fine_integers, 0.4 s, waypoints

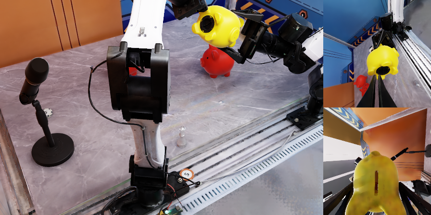R 175 -42 285, 33 85 40, -3 43 -90, 94. L 184 44 368, 13 -78 -61, -82 26 -51, 7. Camera -416 520 712, 64 -39 -66, -52 -86 0
17528,-4248,28502,-11177,3214,-1623,9378,18398,4351,36793,12762,-22337,11838,667

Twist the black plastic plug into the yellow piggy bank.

18625,-2748,20030,-14917,2267,-3345,5311,18023,5063,37399,12914,-22284,12037,832
